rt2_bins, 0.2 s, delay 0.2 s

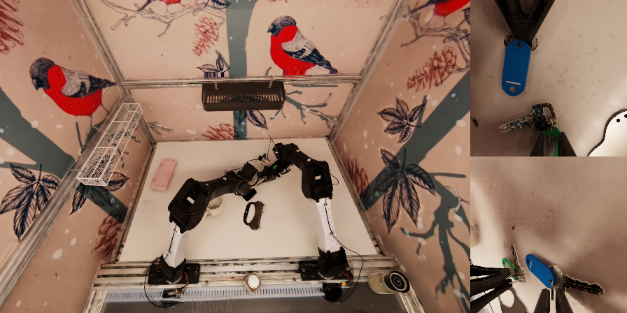R 418 -91 22, -24 66 -71, 35 -62 -70, 7. L 346 -22 22, 24 -31 -92, -81 -59 -1, 11. Camera -125 49 899, 63 0 -77, -2 -100 -2

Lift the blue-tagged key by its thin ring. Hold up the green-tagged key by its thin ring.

0 128 128 128 128 129 128 235 128 128 128 128 128 128 224
